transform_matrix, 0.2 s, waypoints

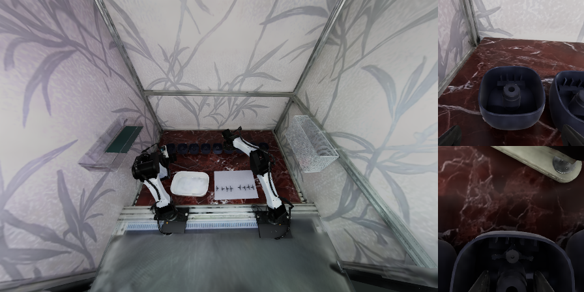R 516 -52 46, 48 -1 -88, 0 -100 1, 37. L 417 433 67, 94 17 -30, 18 -98 0, 91. Camera -140 32 867, 63 0 -78, 3 -100 2
right matrix: 0.878 0.001 0.478 0.516 0.005 -1.000 -0.007 -0.052 0.478 0.008 -0.878 0.046; gripper: 0.037
left matrix: 0.294 0.181 0.939 0.417 0.053 -0.984 0.172 0.433 0.954 0.000 -0.298 0.067; gripper: 0.091

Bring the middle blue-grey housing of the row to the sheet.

right matrix: 0.874 0.002 0.486 0.517 0.004 -1.000 -0.003 -0.051 0.486 0.005 -0.874 0.049; gripper: 0.038
left matrix: 0.292 0.182 0.939 0.417 0.053 -0.983 0.174 0.433 0.955 -0.001 -0.297 0.067; gripper: 0.090
